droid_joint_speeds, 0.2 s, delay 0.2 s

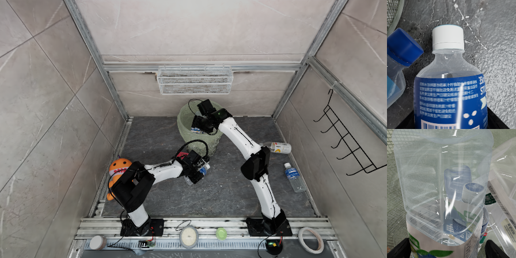R joints 35 134 141 -62 0 46, 476 26 205, 46 33 -82, -10 -90 -42, 76. L joints -43 98 53 -20 5 11, 264 38 36, 24 -35 -90, -82 -58 1, 62. Camera -114 57 902, 64 0 -77, 0 -100 0

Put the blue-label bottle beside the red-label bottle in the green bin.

[-0.01, -0.65, -0.30, 0.05, 0.11, -1.10, 0.17, 0.02, -0.42, 0.31, -0.80, 0.00, 0.02, 0.60]
